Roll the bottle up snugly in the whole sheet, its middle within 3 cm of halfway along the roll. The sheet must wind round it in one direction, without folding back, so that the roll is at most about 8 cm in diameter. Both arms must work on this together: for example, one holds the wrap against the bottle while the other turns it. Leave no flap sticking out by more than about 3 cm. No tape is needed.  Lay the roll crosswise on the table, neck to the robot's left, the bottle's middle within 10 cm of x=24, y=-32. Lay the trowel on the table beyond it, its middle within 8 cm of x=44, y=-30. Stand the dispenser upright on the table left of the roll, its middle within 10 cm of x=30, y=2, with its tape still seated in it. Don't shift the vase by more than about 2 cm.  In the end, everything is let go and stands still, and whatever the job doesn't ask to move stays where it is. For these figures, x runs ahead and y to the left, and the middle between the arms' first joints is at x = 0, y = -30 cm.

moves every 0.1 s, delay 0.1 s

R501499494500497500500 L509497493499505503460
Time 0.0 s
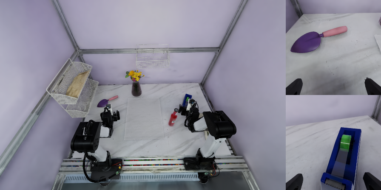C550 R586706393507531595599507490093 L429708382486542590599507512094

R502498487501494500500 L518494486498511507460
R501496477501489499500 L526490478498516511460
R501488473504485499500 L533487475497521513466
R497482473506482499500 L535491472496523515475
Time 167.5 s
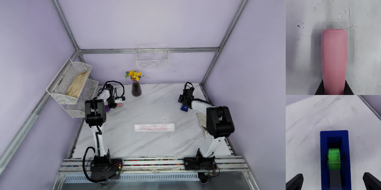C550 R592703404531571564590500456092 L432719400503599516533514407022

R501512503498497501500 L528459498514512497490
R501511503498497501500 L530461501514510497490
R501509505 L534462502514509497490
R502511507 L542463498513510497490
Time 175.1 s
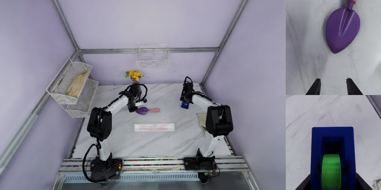C550 R588697404526579555593495463058 L476700383511595529534523409040

R479436517520495502490 L486456509513492489500
R472440515519493502490 L480458507513489489500
R464442513519490503490 L475456508514487488500
R453443512519487503490 L469453508514485487500
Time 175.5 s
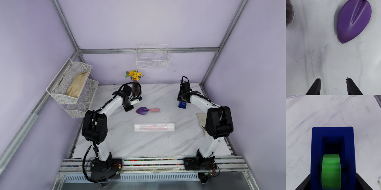C550 R580694403522579557595496470058 L468697384512594532542525413040

R460444513520489504490 L476453509514487489500
R460445512520489504490 L479454511515488489500
R460447511519490505490 L481456511515487489500
R455448510519488505490 L476455512515485488500
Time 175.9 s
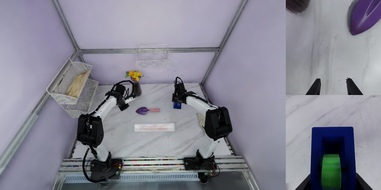C550 R568693401514579559598496482058 L460692384513592537554525420040

R462449511519490505490 L480456512515487489500
R459449510519489506490 L483455513515487489500
R458448511519489506490 L484455513515487489500
R452448510519488507490 L481454515516485489500
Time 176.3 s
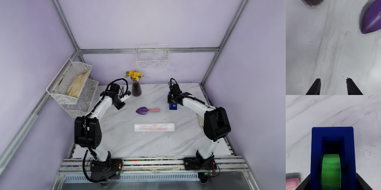C550 R557693399507580560600496493058 L453689386513590541565524428040

R459448512519490507490 L484454514516487491500
R456448512519489508490 L485451516517487491500
R454447513519489509490 L485449517517486490500
R448447513519488509490 L481446520518484489500
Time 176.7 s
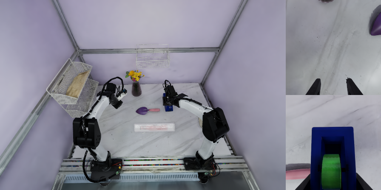C550 R546693396500580560600496505058 L447688388512589544574522436040

R454447516519490509490 L485446520518486491500
R451450515518489510490 L486445521519486491500
R451455513517489510490 L486445521519486491500
R446459511516488509490 L482444523519484491500
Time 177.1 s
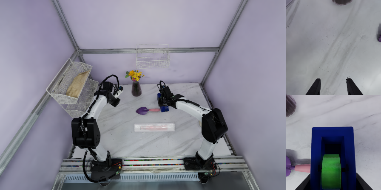C550 R535690393492578562599497516058 L443685391510587548582519447040

R452459513515490510490 L485447521518486492500
R449458512515489511490 L485448522518486492500
R448457511515489511490 L484451522517485492500
R444457508516487511490 L480450523517483491500
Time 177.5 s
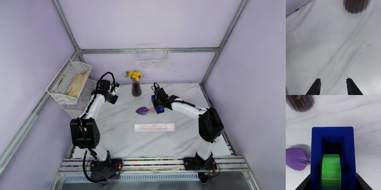C550 R524691390485579560596498527058 L439680394509584553589517458040

R451458510515489511490 L483453521516485493500
R449458507515489512490 L483454521516485493500
R446457508515489512490 L482453521516484493500
R441457506515488512490 L478451523517482493500
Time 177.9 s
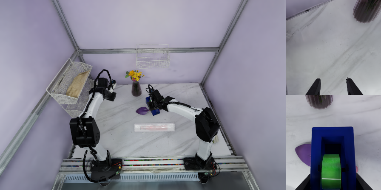C550 R513692387479579557593497537058 L436677398507582557594513470040

R448456508515489513490 L480453520516484494500
R447457505514489513490 L480452519516484494500
R447457504513489514490 L479451520516483494500
R441457503513488514490 L476450521517482494500
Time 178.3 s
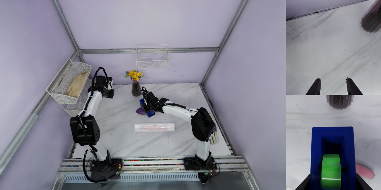C550 R502693383473579555588498547058 L432674402504580560598509483040

R448457504513489514490 L479453517516484495500
R446458500512488514490 L480454515515485495500
R445458499512488514490 L481453515516485495500
R440457499512487514490 L479451516516485495500
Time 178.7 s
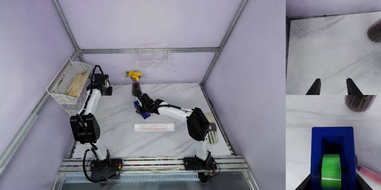C550 R491694379466579552583498556058 L428671406500578563600504495040

R448457500512489514490 L482455513515487497500
R447457498511489514490 L485457510514490498500
R446458496511489514490 L489460506513493499500
R440458496511487515490 L491461505513495500500
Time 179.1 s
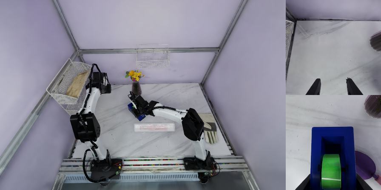C550 R480695375461579548576498565058 L425670409497577564600502503040

R448458497510489515490 L491460505513495500500
R447458495510488515490 L491460505513496500500
R446457495509488515490 L492462505512496500500
R440457494509487515490 L495467502510498501500
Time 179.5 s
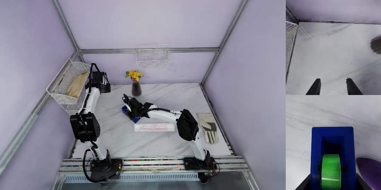C550 R469697371456578543569499573058 L424667410495575566600501506040

R447456495509489515490 L498476500507499501500
R447457491509488515490 L500486499504500501500
R446458490508487515490 L500496500
R440458490508486515490 L501504500
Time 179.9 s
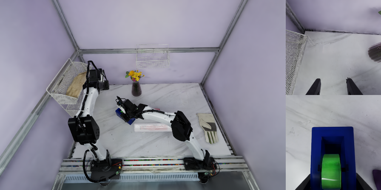C550 R458698367451578539561499579058 L423659410493569572600501508040

R449456493508489516490 L501505500
R451462490508488515490 L501505500
R452468489507488514490 L501505500
R453468494507489515490 L501505500
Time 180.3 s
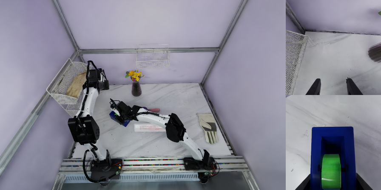C550 R448700363447578533552499585058 L423659410493568573600501508040

R461477497507492516490 L501505500
R471484498506494515490 L501504500
R475483502507496516490 L501505500
R474481506508497517490 L501504500
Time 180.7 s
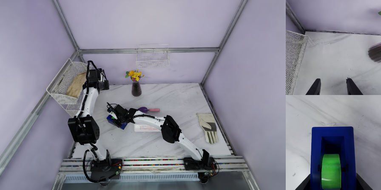C550 R443708360447579529547500588058 L423659410493568573600501508040

R472474507508497519490 L501504500
R471470508508497519490 L501504500
R476474506507497516490 L501504500
R480477504506498513490 L500504500
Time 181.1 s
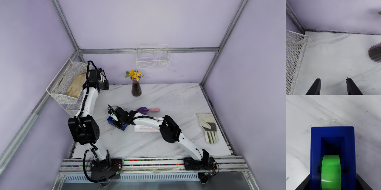C550 R442712360445578530547499588058 L423659410493568573600501508040

R482480503505498512490 L500504500
R483480502504498512490 L500503500
R484483502504497511490
R485486501504498510490
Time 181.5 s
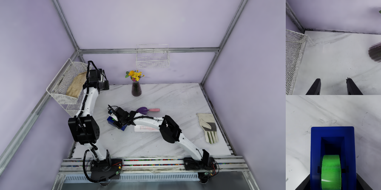C550 R442712360444577530547499588058 L423659410493569572600501508040

R486489501503498509490
R487491500503498508490
R488493500502498507490
R488493500502498507490
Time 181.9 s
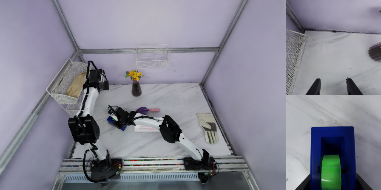C550 R442712360444577531547499588058 L423660410493569572600501508040

R488493500502498507490
R488493500502498507490
R488493500502498507490
R488493500502498507490
R488493500502498507490
R488493500502498507490
R488493500502498507490
R488493500502498507490
R488493500502498507490
R488493500502498507490
R488493500502498507490
R488493500502498507490
R493495499501498504536
R498497497500499501536
R499498497500499501524
R500499496
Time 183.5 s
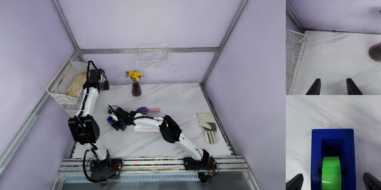C550 R442712361443576531547499588092 L423660410493569572600501508040

R504488494
R508475492
R516456488
R522436487500499503500
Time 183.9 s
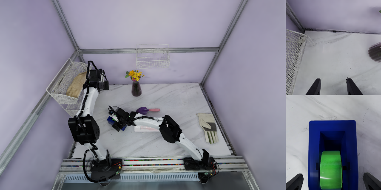C550 R444713359445578530547499588092 L423660410493569572600501508040

R532427487501499504500
R540429488501499505500
R546446490501499503500
R545461494
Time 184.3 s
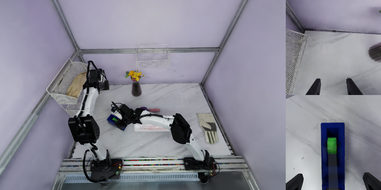C550 R454695355444577530547499589092 L423660410493569572600501508040

R543471498
R530481499
R527480497
R525478496500498503500
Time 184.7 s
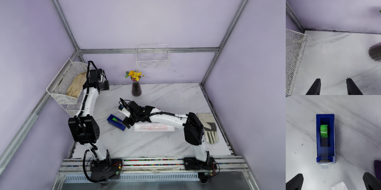C550 R466688354444577531547499588092 L423660410493569572600501508040

R528477495500498502500
R525475497501498503500
R521476497501498503500
R515484497500498502500
